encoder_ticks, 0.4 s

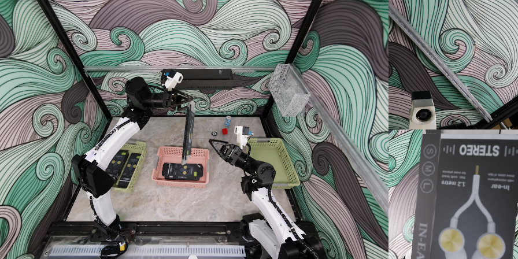R joints 10 53 28 62 -50 85, 222 -132 394, 36 85 39, 67 7 -74, 83. L joints -27 109 114 12 71 -71, 337 -50 492, -16 -98 10, -56 17 81, 58. Camera -133 -66 883, 65 1 -76, 0 -100 -1
2166,2654,2367,2759,1477,3013,83,1745,3283,3341,2184,2853,1242,58

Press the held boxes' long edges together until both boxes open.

2189,2676,2343,2891,1457,3097,84,1753,3246,3331,2324,2869,1077,51
